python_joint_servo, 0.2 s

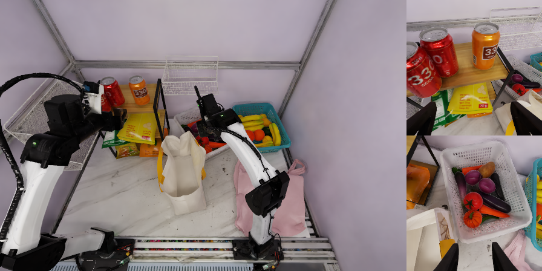R joints 29 106 118 -65 10 8, 418 -96 279, 59 13 -80, 30 -95 7, 38. L joints -12 74 101 -49 -4 -1, 356 239 441, 91 -13 -38, -15 -99 -1, 84. Camera -108 -78 883, 63 0 -78, 0 -100 1
right.servo_j([0.507, 1.857, 2.053, -1.128, 0.181, 0.132])
right.gripper.move(0.038)
left.servo_j([-0.218, 1.292, 1.771, -0.862, -0.065, -0.015])
left.gripper.move(0.084)

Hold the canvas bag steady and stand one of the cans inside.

right.servo_j([0.533, 2.034, 2.367, -1.429, 0.121, 0.127])
right.gripper.move(0.030)
left.servo_j([-0.238, 1.478, 2.115, -1.060, -0.043, -0.013])
left.gripper.move(0.081)
